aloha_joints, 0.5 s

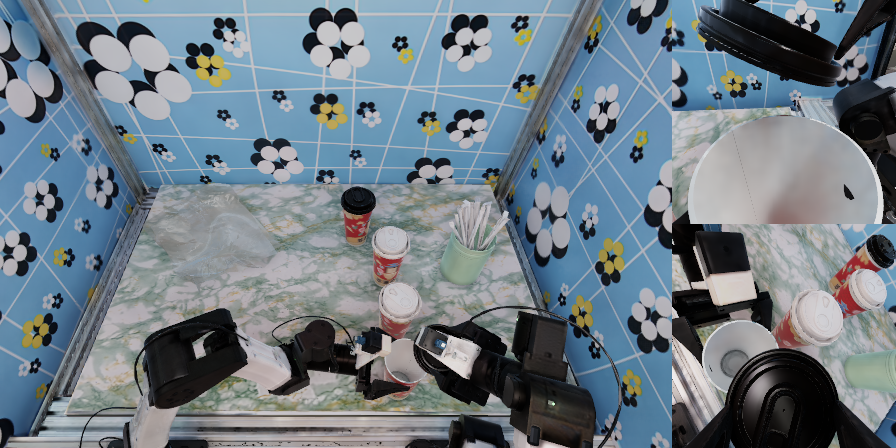R joints -16 33 57 -82 -33 -75, 132 -247 231, 57 40 -72, 80 -46 38, 72. L joints -64 118 49 65 32 2, 143 -187 123, -11 -99 -6, -99 11 1, 79. Camera -119 -56 885, 64 0 -77, 0 -100 0
[-1.116, 2.061, 0.858, 1.140, 0.566, 0.034, 0.86, -0.275, 0.570, 0.991, -1.439, -0.577, -1.304, 0.79]

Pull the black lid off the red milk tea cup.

[-1.116, 2.061, 0.858, 1.140, 0.566, 0.034, 0.83, -0.267, 0.573, 0.995, -1.436, -0.571, -1.295, 0.75]
